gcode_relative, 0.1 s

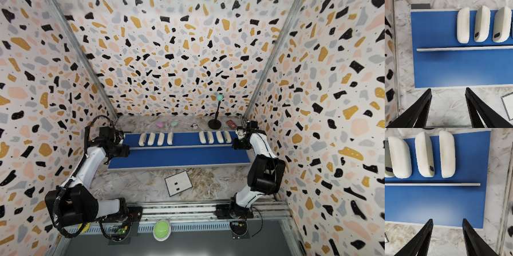R 348 -374 125, 32 11 -94, 3 -99 -10, 52. L 293 341 153, 40 0 -92, 0 -100 0, 59. Camera -139 -40 873, 66 -4 -75, -3 -100 3

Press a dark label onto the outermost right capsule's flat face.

T1 G91 G1 X-11.8 Y-2.8 Z4.1 A-0.5 B-0.3 C-0.5 S51.7
T2 G91 G1 X0.0 Y0.0 Z0.0 A0.0 B0.0 C0.0 S59.4
